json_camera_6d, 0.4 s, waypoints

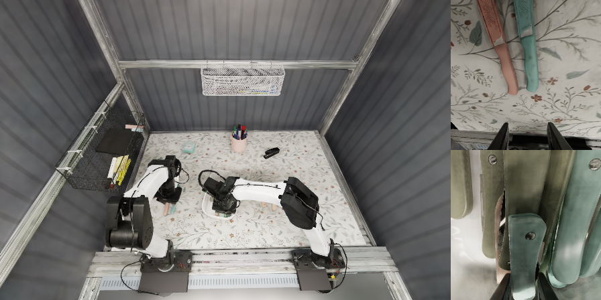R -13 284 859, -12 60 79, 98 18 1, 23. L -251 239 829, -14 73 67, 98 18 1, 36. Camera 880, 0 -64 -77
{"right": {"position": [-0.013, 0.284, 0.859], "rotation": [0.137, -0.782, 0.607, 0.983, 0.181, 0.011], "gripper": 0.023}, "left": {"position": [-0.251, 0.239, 0.829], "rotation": [0.114, -0.665, 0.738, 0.984, 0.179, 0.009], "gripper": 0.036}}

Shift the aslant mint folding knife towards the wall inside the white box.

{"right": {"position": [-0.028, 0.249, 0.849], "rotation": [0.142, -0.782, 0.607, 0.983, 0.185, 0.009], "gripper": 0.000}, "left": {"position": [-0.252, 0.239, 0.829], "rotation": [0.117, -0.668, 0.735, 0.984, 0.178, 0.005], "gripper": 0.036}}
